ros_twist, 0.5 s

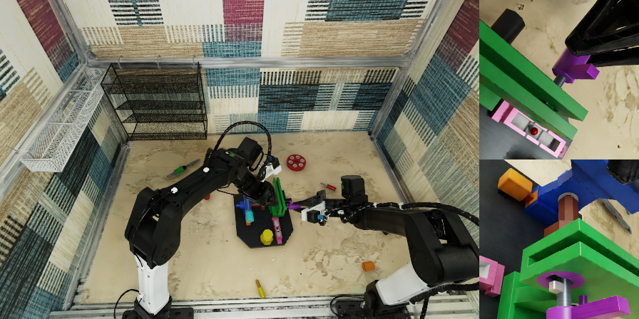R 302 -129 104, 30 88 -37, 71 5 70, 17. L 293 -32 158, -8 -61 -79, -67 -55 50, 33. Camera -147 70 872, 65 -2 -76, -4 -100 -1

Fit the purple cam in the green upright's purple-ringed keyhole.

right_twist: {linear: {x: -0.001, y: 0.006, z: 0.002}, angular: {x: -0.01, y: 0.01, z: -0.01}}
right_gripper: {position: 0.014}
left_twist: {linear: {x: 0.000, y: 0.000, z: 0.000}, angular: {x: 0.00, y: 0.00, z: 0.00}}
left_gripper: {position: 0.034}
